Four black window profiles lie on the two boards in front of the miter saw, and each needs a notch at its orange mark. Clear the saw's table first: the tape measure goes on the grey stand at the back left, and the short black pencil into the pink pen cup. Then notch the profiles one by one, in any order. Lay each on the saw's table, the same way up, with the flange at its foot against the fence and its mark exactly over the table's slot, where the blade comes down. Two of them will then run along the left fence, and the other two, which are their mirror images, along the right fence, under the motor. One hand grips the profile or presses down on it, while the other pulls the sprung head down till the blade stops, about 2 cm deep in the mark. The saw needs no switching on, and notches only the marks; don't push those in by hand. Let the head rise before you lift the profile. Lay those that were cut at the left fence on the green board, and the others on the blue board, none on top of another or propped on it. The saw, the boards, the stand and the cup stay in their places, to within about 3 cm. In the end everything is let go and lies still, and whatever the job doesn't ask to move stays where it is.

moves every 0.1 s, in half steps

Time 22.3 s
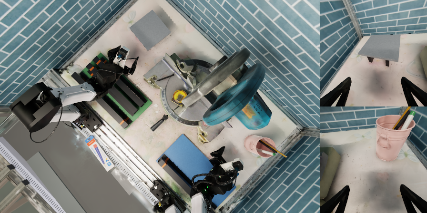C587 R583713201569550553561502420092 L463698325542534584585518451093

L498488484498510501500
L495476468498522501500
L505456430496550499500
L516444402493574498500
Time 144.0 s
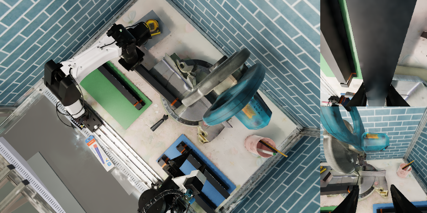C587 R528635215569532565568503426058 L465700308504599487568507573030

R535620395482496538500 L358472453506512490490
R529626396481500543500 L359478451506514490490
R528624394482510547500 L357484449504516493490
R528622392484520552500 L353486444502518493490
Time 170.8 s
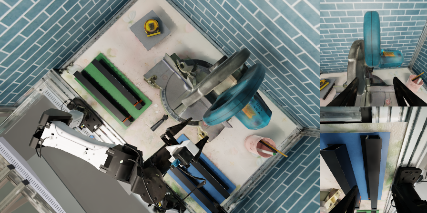C587 R554701144491599508429500429063 L526616241575507565566501424065

hold
hold
hold
hold
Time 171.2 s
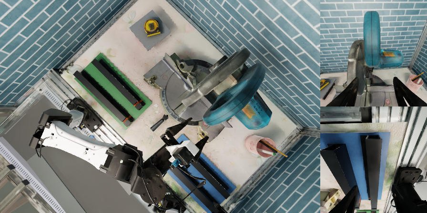C587 R554701144491599508429500429063 L526616241575507565566501424065

done
